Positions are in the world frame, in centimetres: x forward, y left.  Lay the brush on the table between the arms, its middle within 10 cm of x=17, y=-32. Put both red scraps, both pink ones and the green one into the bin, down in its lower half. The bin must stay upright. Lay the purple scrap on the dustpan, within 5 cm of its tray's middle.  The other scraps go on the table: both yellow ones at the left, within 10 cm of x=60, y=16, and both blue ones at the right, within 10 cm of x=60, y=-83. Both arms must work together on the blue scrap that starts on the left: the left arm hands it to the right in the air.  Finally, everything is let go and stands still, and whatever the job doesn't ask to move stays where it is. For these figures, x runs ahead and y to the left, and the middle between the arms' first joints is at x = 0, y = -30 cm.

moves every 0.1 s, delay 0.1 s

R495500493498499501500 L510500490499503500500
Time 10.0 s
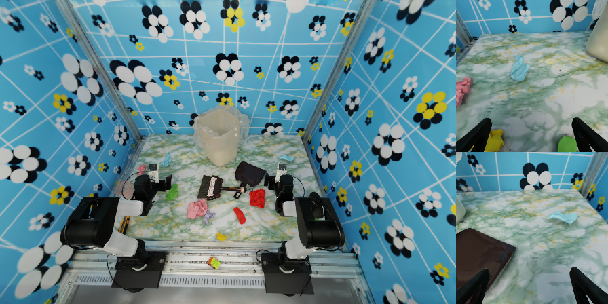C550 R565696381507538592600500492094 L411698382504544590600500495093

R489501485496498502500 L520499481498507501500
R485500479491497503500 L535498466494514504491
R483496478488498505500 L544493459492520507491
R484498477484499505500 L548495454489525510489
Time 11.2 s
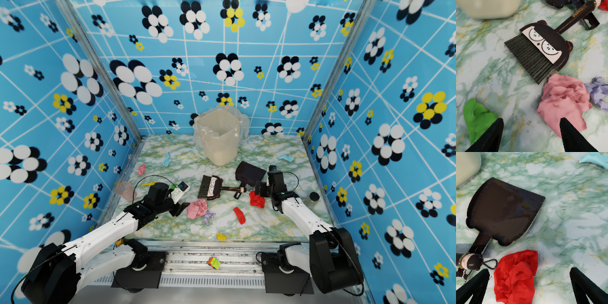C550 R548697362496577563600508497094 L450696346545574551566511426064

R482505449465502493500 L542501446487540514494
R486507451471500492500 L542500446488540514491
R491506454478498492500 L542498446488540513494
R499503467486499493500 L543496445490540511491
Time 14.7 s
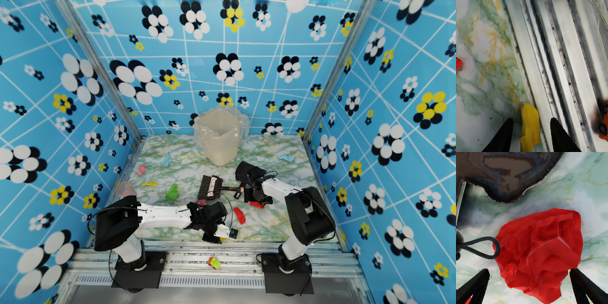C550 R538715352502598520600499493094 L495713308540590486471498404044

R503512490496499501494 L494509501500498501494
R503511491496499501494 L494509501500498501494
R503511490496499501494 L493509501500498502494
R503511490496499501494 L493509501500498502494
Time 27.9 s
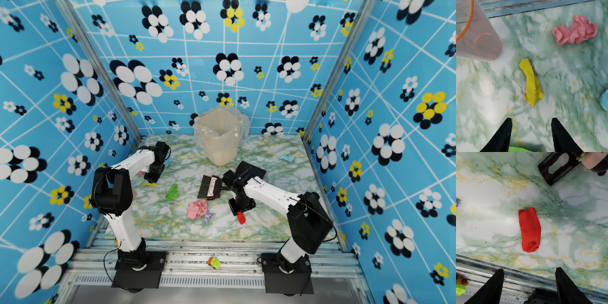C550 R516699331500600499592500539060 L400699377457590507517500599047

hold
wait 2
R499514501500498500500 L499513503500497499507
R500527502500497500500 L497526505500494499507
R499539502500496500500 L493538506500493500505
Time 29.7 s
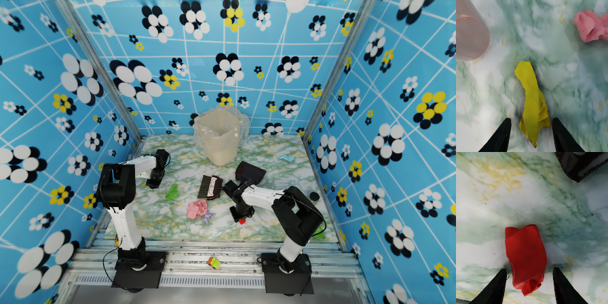C550 R517717331501600500591499542054 L395715377457590505510500599049

R499506502499499500494 L499510501498500500494
R500505501499499500494 L499509501498500500494
R499505500499499500494 L499504502500500500494
R499505500499499500494 L499503501500500499494
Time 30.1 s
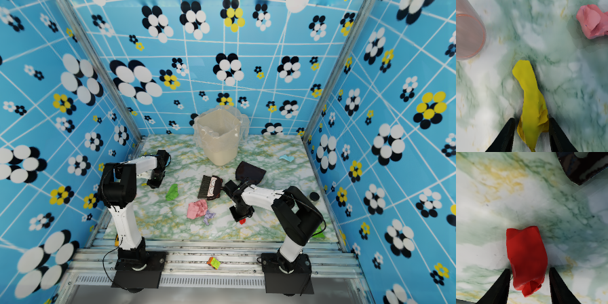C550 R517717331500600501591500542044 L395717377457590504511501599039

R500505500499499500494 L499503501499500499494
R500505499499500500494 L499503500499500499494
R500505499499500500494 L500503499499500499494
R500505499499500499494 L500503499499499499494
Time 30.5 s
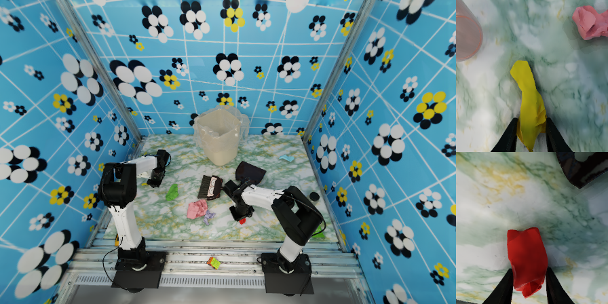C550 R517717331500600501591500543036 L395717378457590505511500599032

R500505499499500499494 L500503498499499499495
R501505498498500499494 L500503498499499499495
R501505499498500499494 L500503498499499499507
R501505499498500499495 L500503498
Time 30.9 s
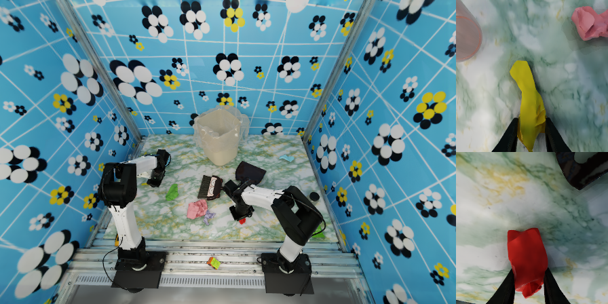C550 R517717331500600501591500543031 L395717378457590505511500599031

R501505498498500499507 L501503498
R501492498 L503490497
R502479497 L506477496
R502479497 L506478496
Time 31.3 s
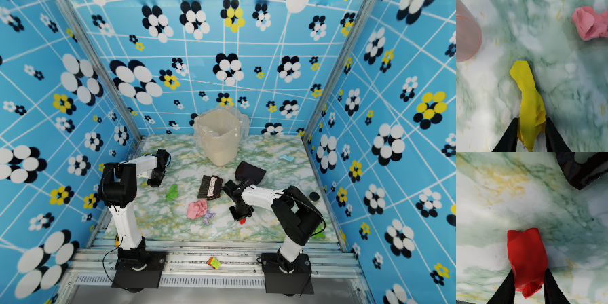C550 R517717331500600501591500543031 L395717378457590505511500599031

R499481500 L505480499
R498485501 L505483500
R498487501 L505484501503500499500
R497488503502500502500 L506484503504500499500
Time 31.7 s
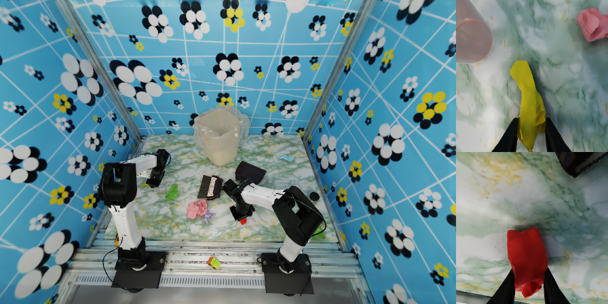C550 R518715330503600498590498543031 L395715376456590500511505599031

R496488503502500503500 L505484503504500499500
R496489504502500503500 L504485504504499499500
R497493502 L504486505504500499500
R499498500 L503491504503500499500
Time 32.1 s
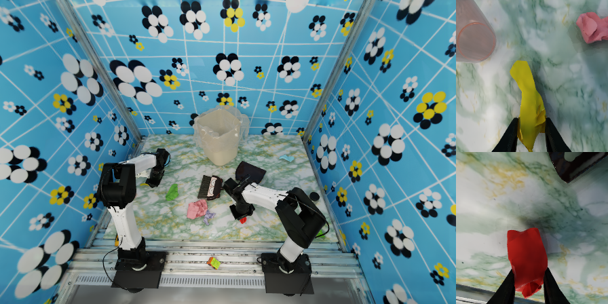C550 R517712331501600500590499543031 L395713376457590501510504599031

L503497501
hold
hold
hold
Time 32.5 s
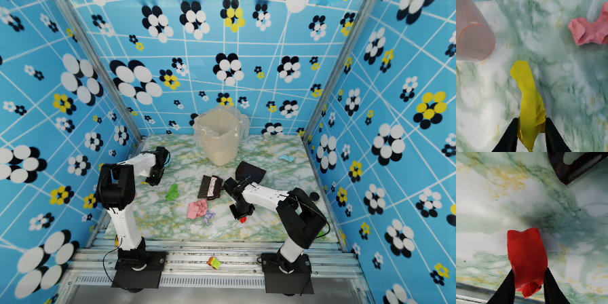C550 R517712331501600500590499543031 L396711377458590503510501599031

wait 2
R501485501501501501500 L502490498500501500500
R501470502 L505479496500503500500
R499446513506502505500 L509458493500507500500
R497430524510503508500 L512441491500511499500
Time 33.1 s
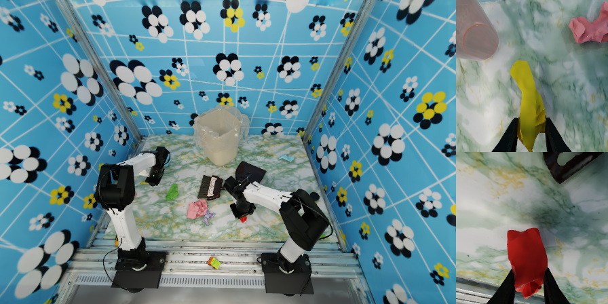C550 R517707332500600501591500542031 L397708376458591503512502599031

R497426533515503511500 L511432486499515498500
R498428537517503512500 L508431478497518498500
R497433540519502512500 L504436470495519498500
R495433543521501512500 L501439466494520499500
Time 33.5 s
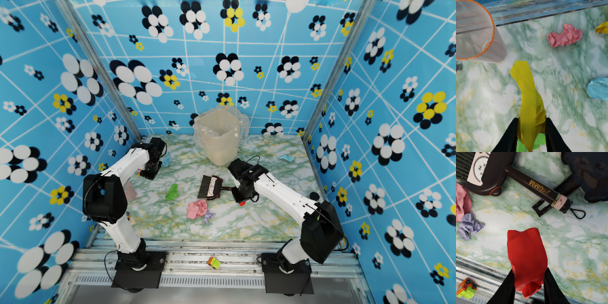C550 R515683343487597519592505538031 L400686374461591513524497597031

R492430547523501513500 L498444473494519499500
R491428549525500513500 L495448481494517499500
R489425551527500513500 L490472508494514500500
R487423554529500513500 L485496529494512500500
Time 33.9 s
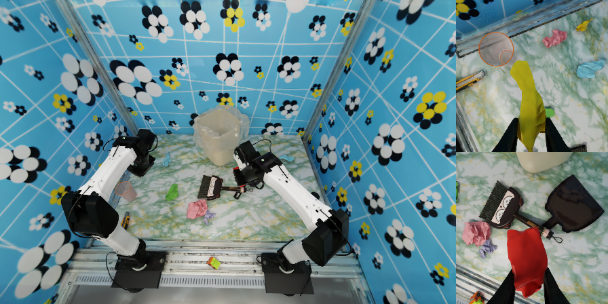C550 R515663357476589540592508537031 L400666367465592519540497592031

R485421558531500513500 L484521547494513500500
R484422562532500513500 L485538558494514500500
R480433568531500512500 L487543565497516500500
R476441573531500511500 L487539571502517500500
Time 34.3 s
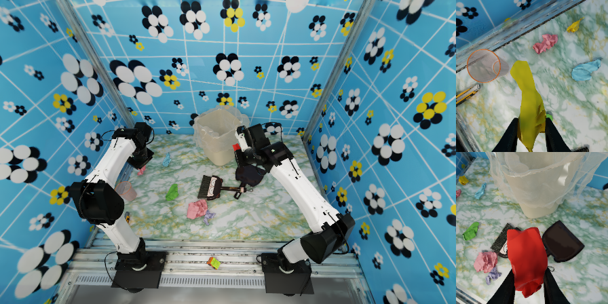C550 R513641371468572562592508539031 L396670379467593516550503587031

R473453571529499510500 L486537573504518501500
R472458568528499510500 L485537574505518501500
R472463565528499510500 L485538571505518502500
R472463564529499511500 L485539567505518502500
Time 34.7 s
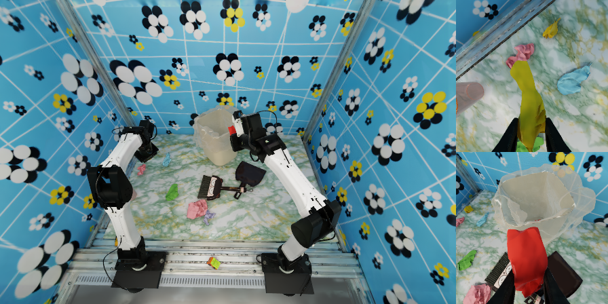C550 R508634387464559573591505541031 L394680395470593520561503579031

R471465564530499511500 L485538559505516502500
R471466564530499511500 L486536554505515502500
R471466563528499510500 L485536549505512503500
R472465561526500510500 L485537547505510503500
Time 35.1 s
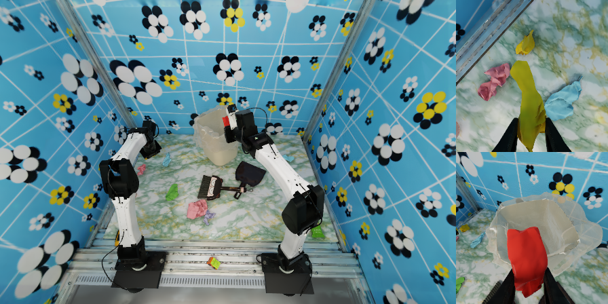C550 R500634406461542582590502543031 L391693412473593525573502568031

R474471557523500509500 L485538544505507502500
R476480553520500509500 L485539541504504501500
R480493545512500505500 L486536532504502501500
R482503539505500502500 L487533523504502501500
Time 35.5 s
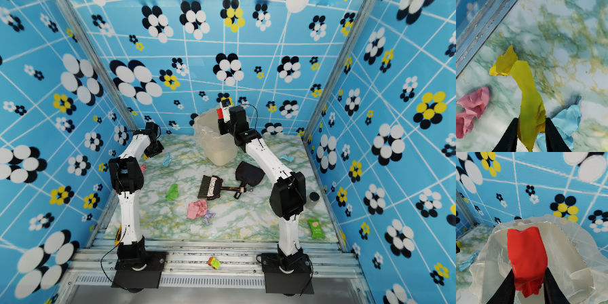C550 R494634421459531586590499543031 L389703422474592528577502564031

R485510531499500500500 L489528515503501501500
R488519524494500498500 L490525514503501501500
R491527518492500497500 L490528511
R492534516491500496500 L490530509
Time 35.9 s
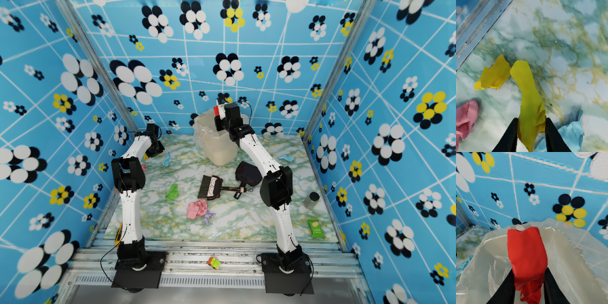C550 R489638431460532586590499543031 L388707426474592531578501563031

R495527511493500497500 L490525508
R496515508 L491520507
R497503505500500501532 L492518506502500500527
R497494506503500502532 L492517505501500500527
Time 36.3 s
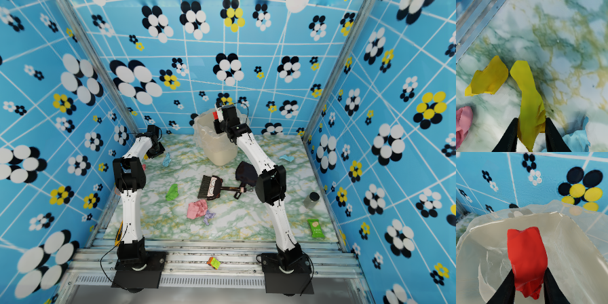C550 R488648433462544581590499543031 L387711427474592530578501563031

R496492507505500503518 L492518505501500500516
R496492508505500503500 L492516505
R496494508505500503500 L493515504
R497495507504500503500 L496512501
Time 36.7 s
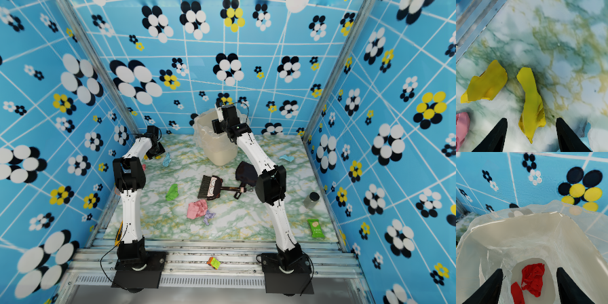C550 R488648433462544581590499543062 L386712428474591532578500563057

R497496505503500502500 L499507501
R499495503 L501501501
R499496501 L501499501
R500497500
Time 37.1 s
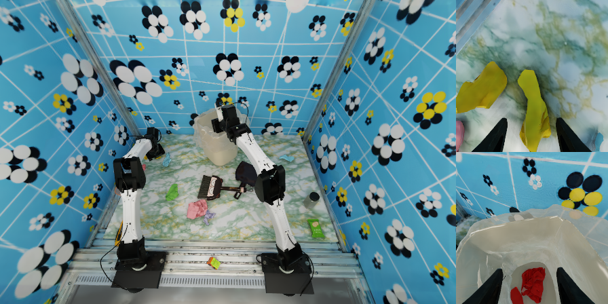C550 R488647435461541582590499543062 L385715428474591532578501563057

hold
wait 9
R505490489 L502489498
R510480479 L503480496
R528469464499501500500 L506466488
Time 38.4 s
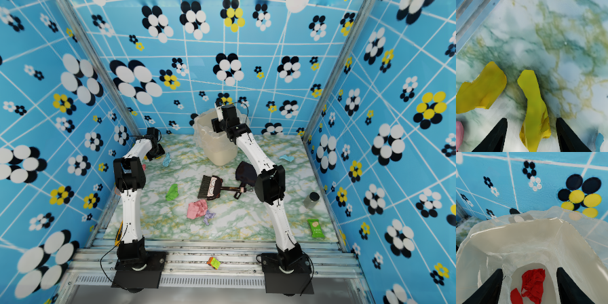C550 R488648434461542582590499543062 L385716428474591531578501563057

R545452452501503502500 L507451482500501500500
R563447448497512505500 L514444471499504499500
R572451452493519507500 L521442465498508498500
R574477460486528508506 L530455456495512497506
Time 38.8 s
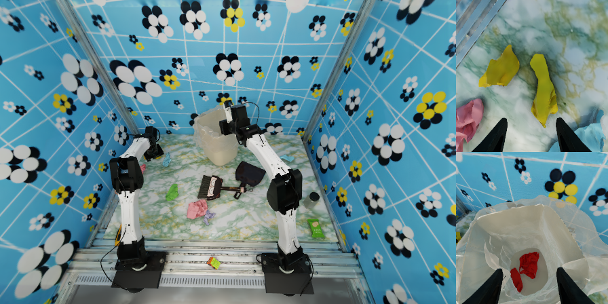C550 R501638421465544582592502538062 L386709421475593527579503562057

R575512466476534507506 L536469451492515496506
R574547475471539506505 L539482447490517495509
R575564481469541505500 L540486446489518495506
R573570487472544504500 L539486447490518494508
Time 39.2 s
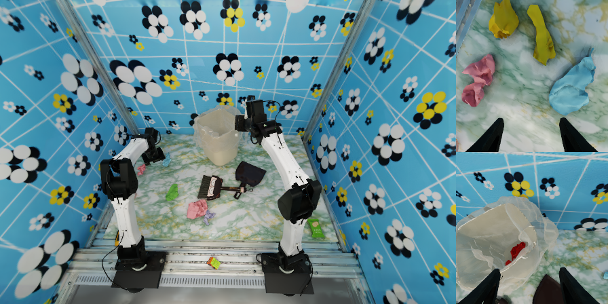C550 R522634414485554583598516508069 L396702405482596520586506550066

R570575492474545503500 L539485448491519494506
R565584498477546501505 L539485447491519494509
R562591501477546499505 L539486446490520493506
R563587501481547497506 L539488445490520493508
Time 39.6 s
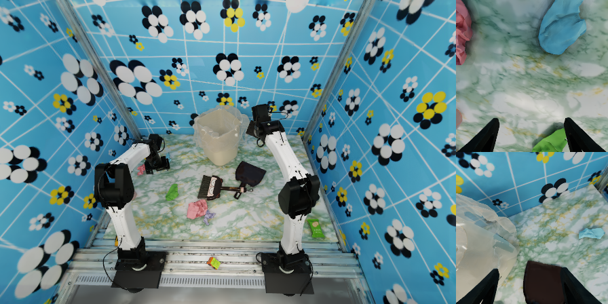C550 R542652414514570570591519463073 L407701388490599511594506533077

R563579500484547495500 L538489444489520493506
R564570499489546492500 L537490444490520494508
R564565498491545489500 L536490446491519495505
R563565496492541487505 L528491455494515496505
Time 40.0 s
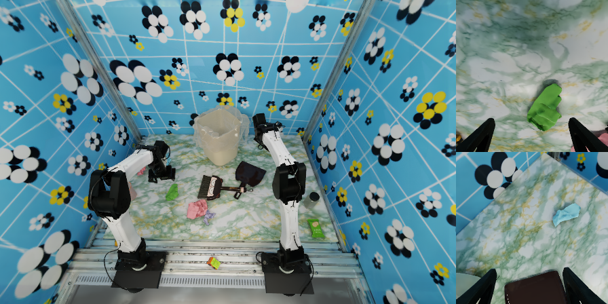C550 R559678418540579546566510426077 L418700372497600502599503513087

R563565495492538486500 L522491464496512497500
R554555490493529487500 L512492479498507498500
R545543488493521489500 L506493487499504499500
R528522484494512491500 L502494493
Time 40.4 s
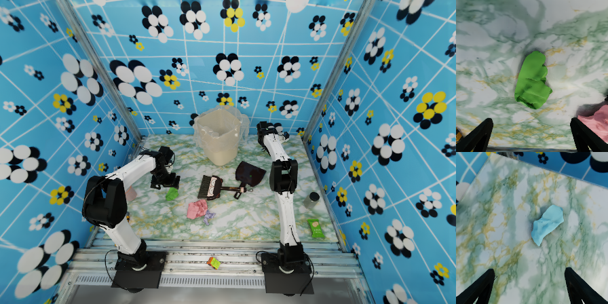C550 R575699421557578526537504407081 L424699363499600499600501502090

R516506487495506492500 L501494493
R509500488495503493500 L502493494
R507501488494502493500 L502493494
R506501488494502493500 L501494495
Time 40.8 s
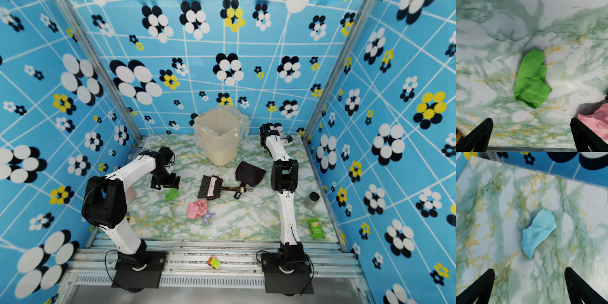C550 R579702421560577522531504405081 L424699363499600499600501501090

R505501488494501493500 L501496496
R506502489494501494500 L500499497
R504504491495501496500
R502505493496500498500
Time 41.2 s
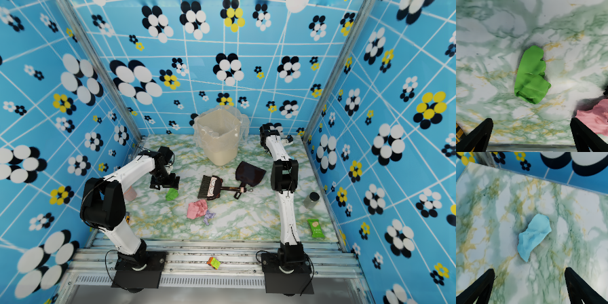C550 R581701419563575521529501404081 L424698362499600499600501500090

R500505496497500499500
R499505497
R499505498
R498504499
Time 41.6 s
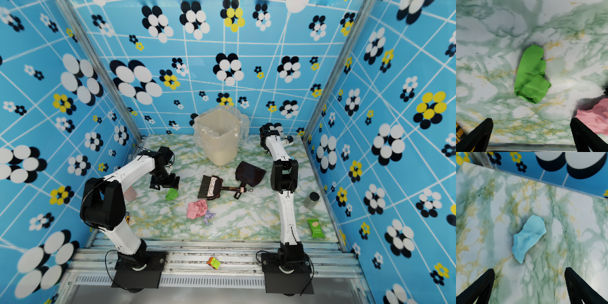C550 R582701418565574518529498404081 L424698361499600498600501500090

R498502500
R498502500
R498502500
hold
hold
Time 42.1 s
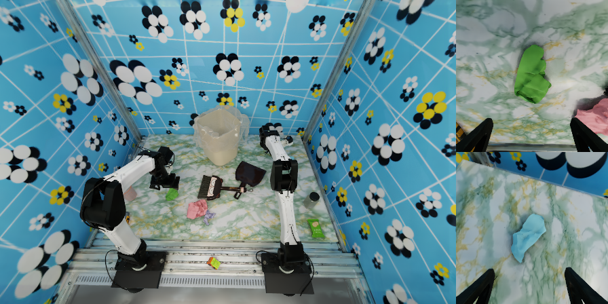C550 R581702417565574517529497404081 L424698361499600498600501500090

hold
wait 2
R510509505500501500506 L501513501
R520519508500503500506 L501527502
R529529511501503500500 L501540502
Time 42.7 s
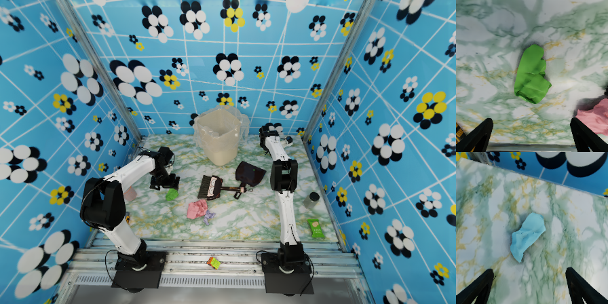C550 R581704417565574517529496404085 L424699361499600498600501500090

R536531513502503501500 L502547505
R534522513503502501500 L502543507
R527517512 L502535509
R516513511 L502525509
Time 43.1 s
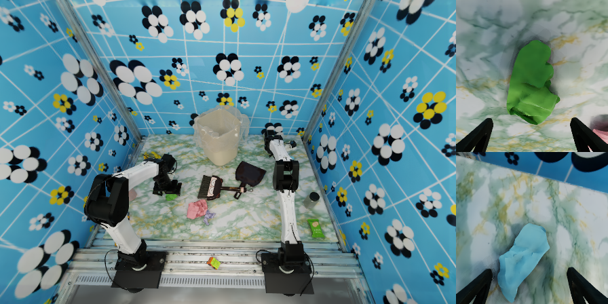C550 R591714419566574513524495403087 L424711359499600496600501500090

R510509510502498501500 L502521508
R504508506501497501500 L501518503
R502508503 L500517500
R500508501500498502495 L499513499499499500495
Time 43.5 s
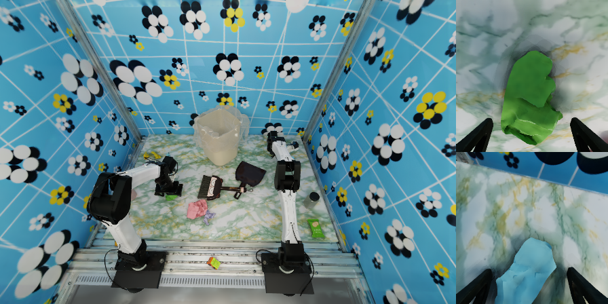C550 R595716421567573515524498403087 L425715361500600499600500500090

R499507498498498503495 L500510500499499500495
R498507496496498504494 L500509501499499500494
R498507496496498504494 L499509500498499500494
R498507496496498504494 L499509499498499500494
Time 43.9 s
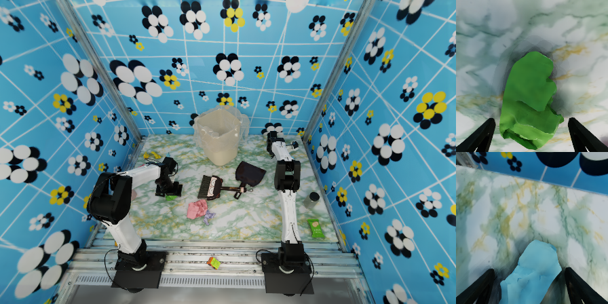C550 R595716422568571517524500403080 L425716361500600499600500500083

R498507496496498504494 L499509499498499500494
R497507495496498504494 L499507499498499500494
R498507495496498504494 L499504500499499500494
R498507495496498504494 L499503499499499500494
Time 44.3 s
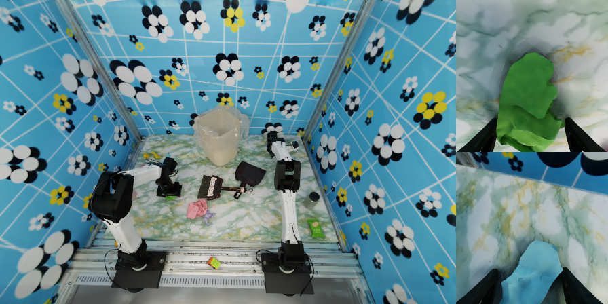C550 R595716422568571517525500403072 L425717361500600498600500500076

R498507495496498504494 L499503499499500500494
R498507494496499504494 L499503499499500501494
R498507494496499504494 L499503499499500501494
R498507494496499503494 L499503499499500501494
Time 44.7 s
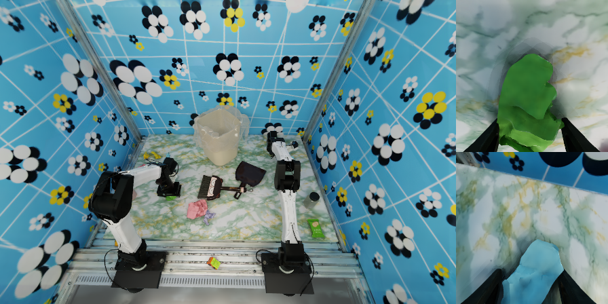C550 R595716423568572518525500403063 L425717361500600498600500500067

R498507494496499503494 L499503498499499500494
R499507494496499503494 L499503498499499500494
R499507494496499503494 L499503498499500500494
R499507494496499503494 L499503498499500501494
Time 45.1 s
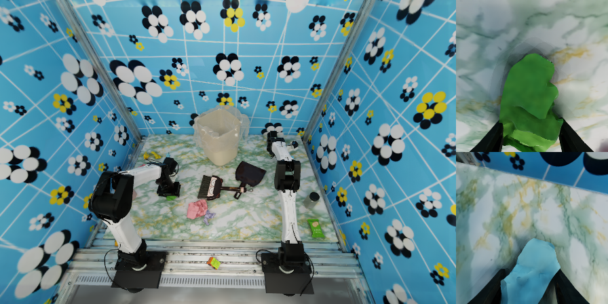C550 R594716423567572518526500403055 L425717361500600499600500500059

R499507494496500503494 L499503498499500501494
R499507493496500502494 L499503498499500501494
R500507494497500502494 L499503498499499500495
R500506495498500502494 L499503498499500500507
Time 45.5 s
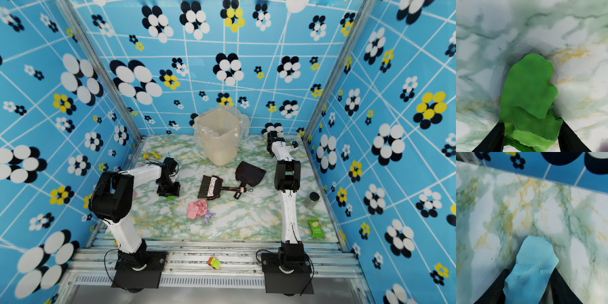C550 R594716423566573518526500403046 L425717361500600499600500500057

R500506495498500502494 L499503498
R500506496498500501494 L499503498
R500506496498500501494 L499503498
R500506496498500501494 L499503498
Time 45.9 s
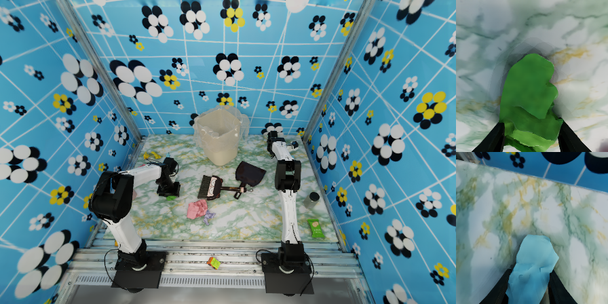C550 R594716422566573518526500404040 L425717361500600499600500500057

R500506496498500501495 L500503498
R500506496498500501495 L500503497
R496494494497500501507 L499490497
R492482492 L499477497
